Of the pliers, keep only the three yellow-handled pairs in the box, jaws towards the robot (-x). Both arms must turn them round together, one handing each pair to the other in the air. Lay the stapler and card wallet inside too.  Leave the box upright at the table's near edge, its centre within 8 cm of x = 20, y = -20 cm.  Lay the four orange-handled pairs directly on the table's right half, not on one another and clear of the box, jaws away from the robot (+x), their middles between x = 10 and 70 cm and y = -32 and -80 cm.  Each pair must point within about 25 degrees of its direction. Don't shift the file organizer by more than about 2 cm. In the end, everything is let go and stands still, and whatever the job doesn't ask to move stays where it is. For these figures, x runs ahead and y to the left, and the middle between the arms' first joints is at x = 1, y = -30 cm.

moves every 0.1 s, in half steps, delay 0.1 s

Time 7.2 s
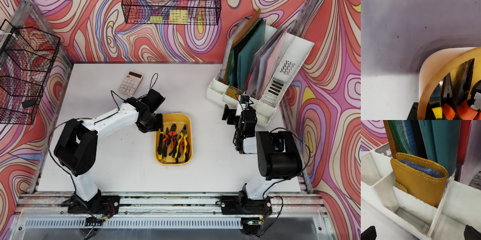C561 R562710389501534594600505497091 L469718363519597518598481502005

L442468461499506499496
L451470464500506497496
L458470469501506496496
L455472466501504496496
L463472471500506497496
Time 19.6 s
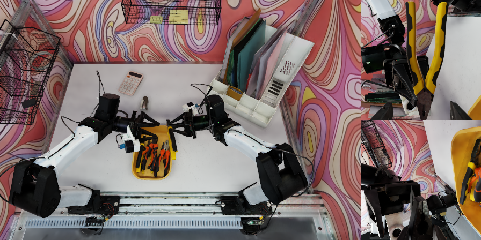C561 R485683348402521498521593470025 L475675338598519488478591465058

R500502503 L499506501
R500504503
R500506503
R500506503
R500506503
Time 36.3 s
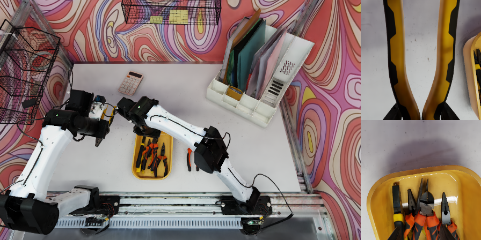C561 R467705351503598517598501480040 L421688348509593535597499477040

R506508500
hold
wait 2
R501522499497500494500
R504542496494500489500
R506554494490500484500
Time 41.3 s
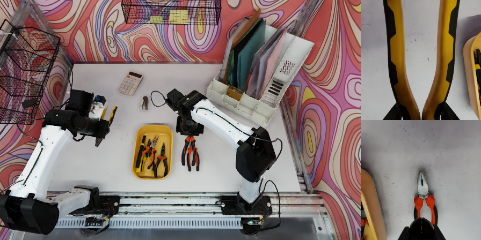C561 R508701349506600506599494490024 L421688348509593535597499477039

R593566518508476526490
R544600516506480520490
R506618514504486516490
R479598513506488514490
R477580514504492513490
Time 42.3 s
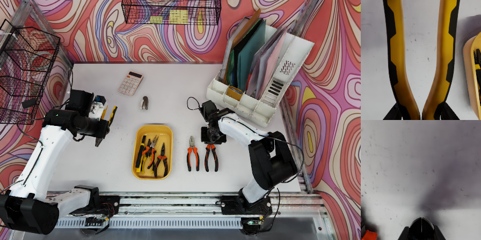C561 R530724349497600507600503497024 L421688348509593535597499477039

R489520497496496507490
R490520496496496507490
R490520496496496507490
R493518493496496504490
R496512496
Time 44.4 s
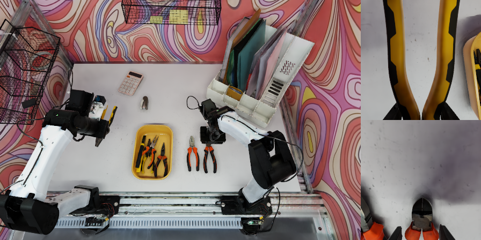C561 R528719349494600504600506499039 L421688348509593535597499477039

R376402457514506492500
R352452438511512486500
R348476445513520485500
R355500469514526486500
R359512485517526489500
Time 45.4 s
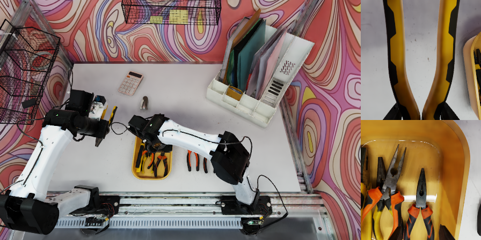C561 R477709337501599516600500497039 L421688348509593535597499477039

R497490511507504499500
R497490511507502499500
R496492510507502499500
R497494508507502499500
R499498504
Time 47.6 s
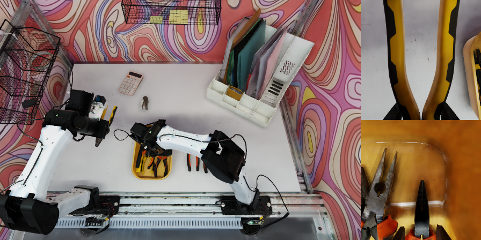C561 R477722339503598520600498493033 L421688348509593535597499477039

R504530499
R504532499
R506530497
R507524496
R507516496
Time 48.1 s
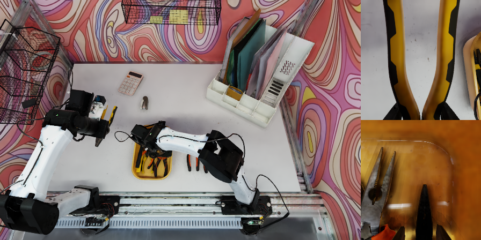C561 R476726339502598520600499493033 L421688348509593535597499477039

R507512496
R507512496
R507514496
R507510496
R504506499
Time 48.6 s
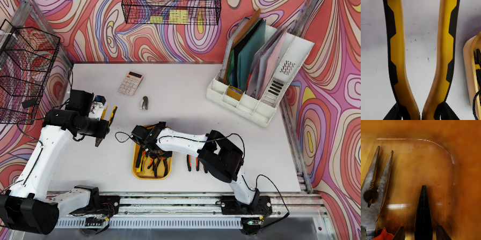C561 R477727339503598520600499492033 L421688348509593535597499477039

hold
hold
hold
hold
hold
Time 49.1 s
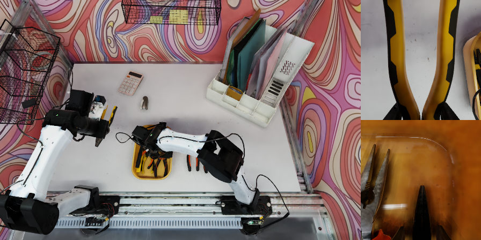C561 R477727338503598520600499492033 L421688348509593535597499477039

R500500500499500501468
R500500500499500501468
R500500500499500501484
R501500499497500500484
R501500499497500500484
R510472493496498496490
R516444487494498491490
R518398487494498491490
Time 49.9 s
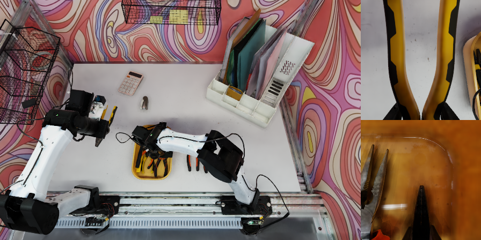C561 R477727338503598520600498492017 L421688348509593535597499477039

R518358487494498491490
R514332497499496499490
R511316503503494506490
R564362513504490510490
R616414518507488510490
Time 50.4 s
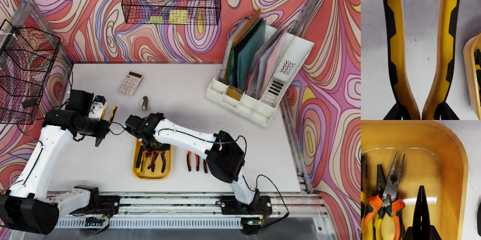C561 R476707339504598518600497494017 L421688348509593535597499477039

R671464520503488503490
R674484525506486503490
R657492528507482507490
R647494529508478509490
R645494534511478509490
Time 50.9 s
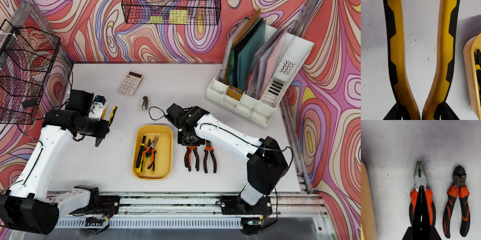C561 R512704341506599515600494495017 L421688348509593535597499477039

R647494538513476507490
R637510539516480507490
R626524542518482507490
R575558533517484506490
R531578529516486504490
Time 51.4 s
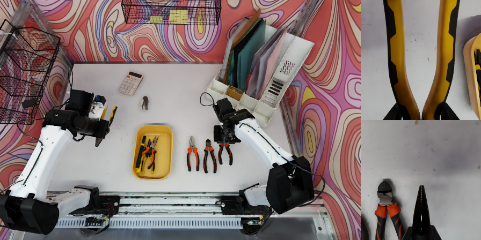C561 R545711346505599516600496494017 L421688348509593535597499477039

R496568524514486506490
R489552525513492504490
R489532525513494504490
R491524520510496504490
R494510517508498503490
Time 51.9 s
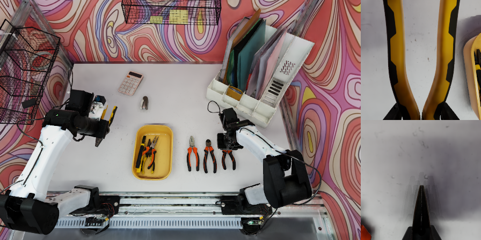C561 R548726345504599516600497498017 L421688348509593535597499477039

R493500516508498503490
R493492516508498503490
R496492513507498501490
R497492511506498503490
R496492510506498503490
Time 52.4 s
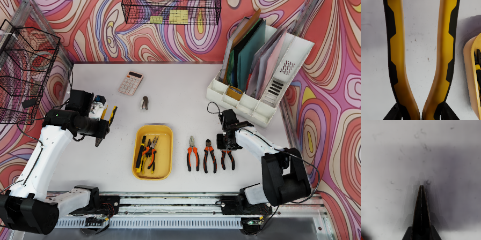C561 R548727346503598517600497498017 L421688348509593535597499477039

R497492508
R496492507
R499494504
R499494504
R499494504
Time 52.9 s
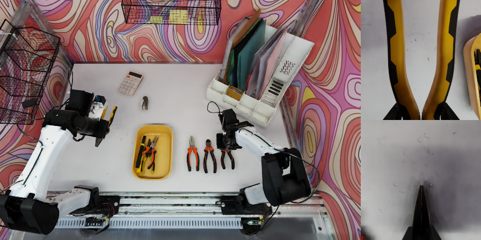C561 R548727346502598518600498499017 L421688348509593535597499477039

R500494503
R500496503
hold
hold
hold
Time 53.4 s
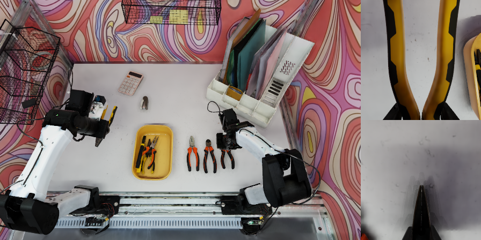C561 R547727347502598519600498500017 L421688348509593535597499477039

R500500500500500500516
R500500500500500500516
R500500500500500500514
hold
hold
hold
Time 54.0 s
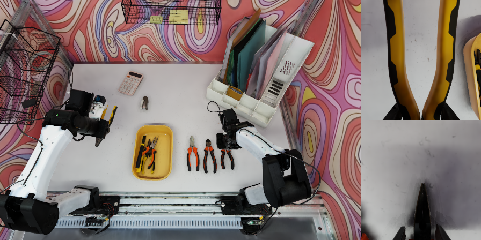C561 R547727347502598519600498500031 L421688348509593535597499477039

R500474500
R500448500
R482404501500502500500
R465374501500504500500
R415396491496512501500
R379434477492520500500
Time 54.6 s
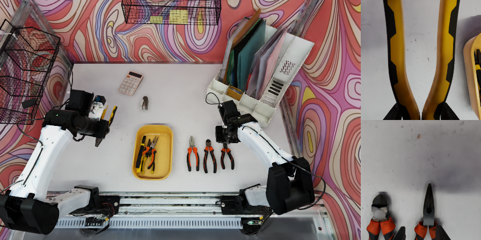C561 R542711350499597524600501501031 L421688348509593535597499477039

R353476468486530500500
R352500475484538498500
R350500488490544499500
R350494496496546499500
R347492499499546499500
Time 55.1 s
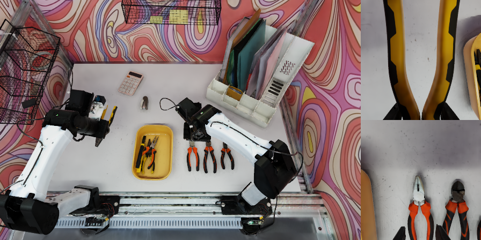C561 R508703347496598520600505494031 L421688348509593535597499477039

R347494499499544499500
R359514499499540496500
R370532496499534493500
R405548495499528490500
R435556497499520487500
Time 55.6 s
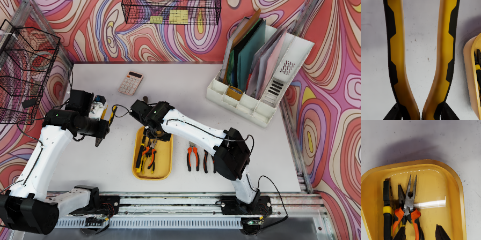C561 R472702348493597521597511478031 L421688348509593535597499477039

R477542497499516487500
R499528501500512489500
R511516503500510489500
R510514501501506490500
R508514503501506490500
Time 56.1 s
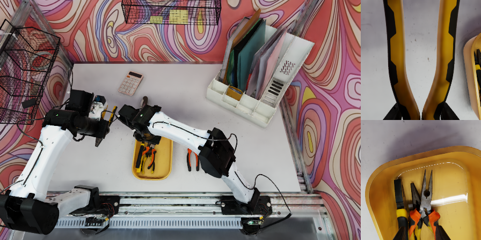C561 R466706347496598520596510472031 L421688348509593535597499477039

R511520503503504489500
R508518503501504490500
R506514500501502493500
R501506499
hold
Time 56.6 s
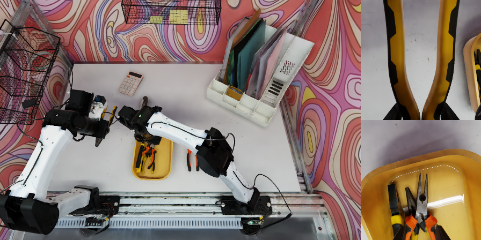C561 R467708347501598521595506470031 L421688348509593535597499477039

hold
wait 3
R497526497499502501500
R496548499499506501500
R496564496499508501500
R496566496499508501500
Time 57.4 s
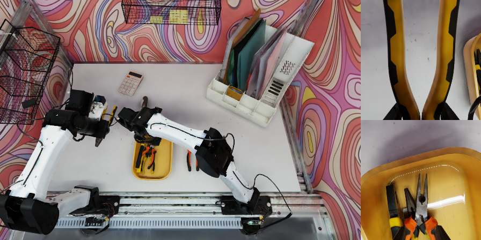C561 R467711347501598521595506469031 L421688348509593535597499477039

R493554496499506501500
R493546499
R494540500
R499538499
R500536497
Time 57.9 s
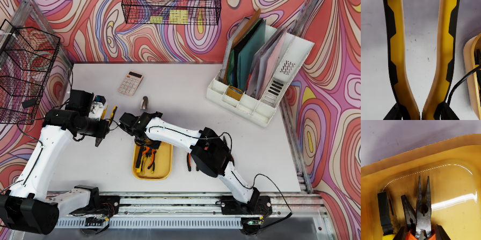C561 R466719347501598521594506466031 L421688348509593535597499477039

R501534496
R501534496
R501536496
R501532496
R503526494
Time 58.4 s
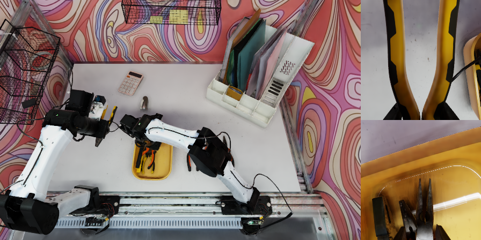C561 R466722347501598521594506466031 L421688348509593535597499477039

R504520493
R504516493
R506516494
R506516494
R506512494
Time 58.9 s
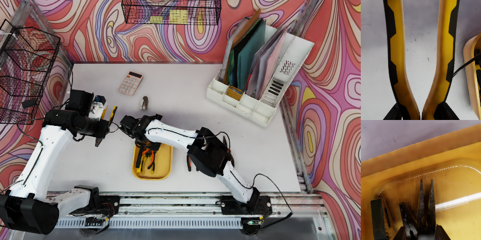C561 R466724347501598521594507466031 L421688348509593535597499477039

R503508497
R500504497
hold
hold
hold
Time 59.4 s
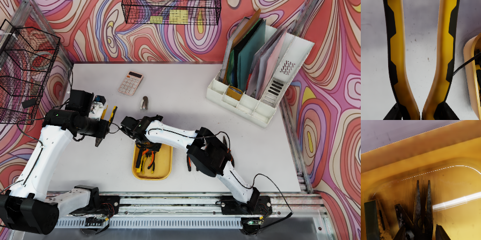C561 R466725347501598521594506466032 L421688348509593535597499477039

R500502497500500500469
R500502497500500500469
R500500497499500501483
R500500497499500501484
R500500497499500501484
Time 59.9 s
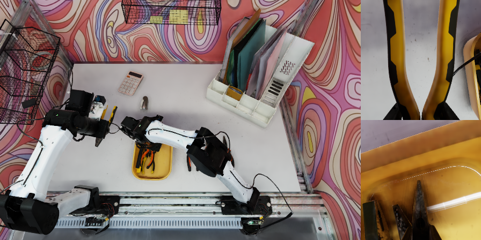C561 R466725347502598521594506466017 L421688348509593535597499477039

R518492496499488499490
R538484493497478497490
R552452490496478496490
R567420485492480489490
R555374488494486491490 L521506490499490499490
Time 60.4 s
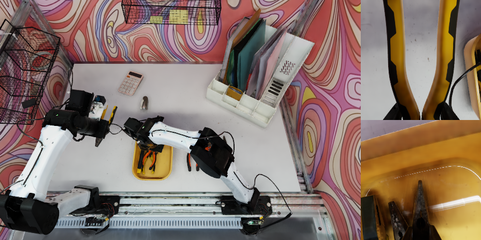C561 R469725345501598520596505472017 L421688348509593535597499477039

R538334499499490499490 L541512482496482496490
R539322514508490509490 L582524467490476493490
R558332522515486516490 L609534454486472489490
R616384518517484509490 L623542449483470489490
R654434517516482502490 L625548447482466490490
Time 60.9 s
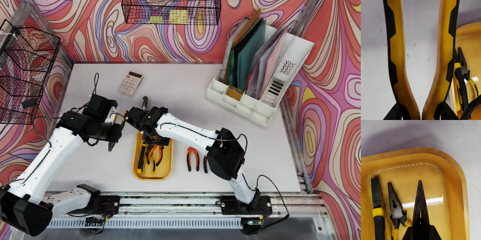C561 R475707344501598519597503477017 L433689343510594532598496480039

R672470515516478496490 L625550453482466493490
R667478521520476497490 L625550456484468493490
R655476527524472502490 L620548468489472494490
R653472529527472502490 L619544481494476494490
R651474531525470500490 L599534495500484497490
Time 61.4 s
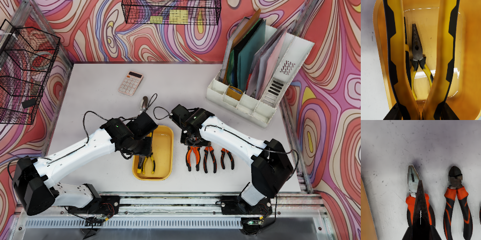C561 R515705342505598519599498485017 L462701331511598519599490490039

R653478529525468497490 L579530501503490500490
R653482529525466497490 L541516505504492501490
R651484528525464497490 L517504506506492503490
R644492532527466496490 L500496506504494504490
R641500538531470495490 L496496504504496504490
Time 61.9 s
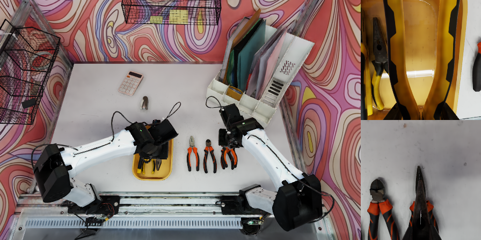C561 R550708343505597526600497492017 L475707330512598518599488494039

R592532536527476496490 L494498503503498506490
R548558537524482496490 L493498501503498506490
R507552535521482499490 L494498500503500506490
R500536537520488500490 L496500499
R503514540521494499490 L494502497
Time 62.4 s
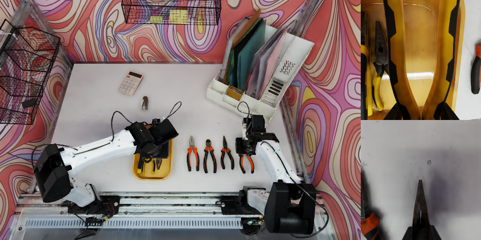C561 R566722341504596527600496497017 L475706330512597520599489495039

R503506537518496499490 L494504497
R504496533517496500490 L496502499
R505486531516498499490
R505480531516498499490
R505480528514498500490
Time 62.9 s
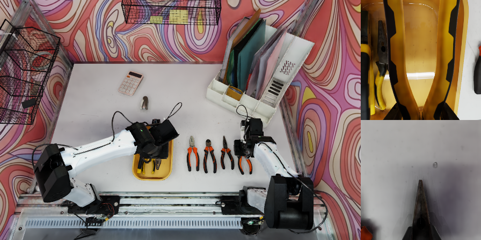C561 R566727342504596529600496499017 L475706330510597520599491495039

R504480527513498499490
R505480525513498499490
R504480524511498500490
R504482518510498499490
R501484516508498500490
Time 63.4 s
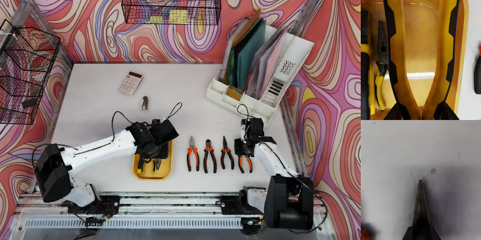C561 R566726343504595531600496499017 L475706330510597520599491495039

R500484514507500499490
R500486511
R501490510
R501494507
hold
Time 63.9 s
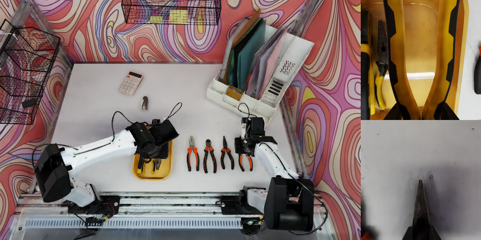C561 R566725345504594534600496500017 L475706330510597520599491495039

hold
hold
R501486499500500500518 L504530501
R500472500500500500518 L510560504
R500462497499500501515 L511584506497500500490
R499476487493500501500 L508576503
